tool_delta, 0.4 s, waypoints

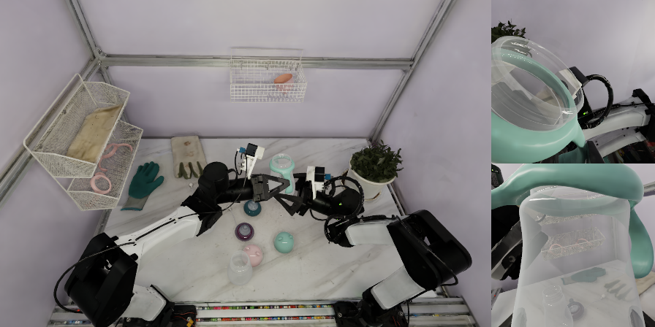R 119 623 441, -93 -19 31, 29 14 95, 79. L 111 549 400, 98 -3 17, 9 -78 -62, 19. Camera 870, 2 76 65, 100 -2 0

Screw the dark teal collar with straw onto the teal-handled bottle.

R491506489502496495459 L500467446520496492542
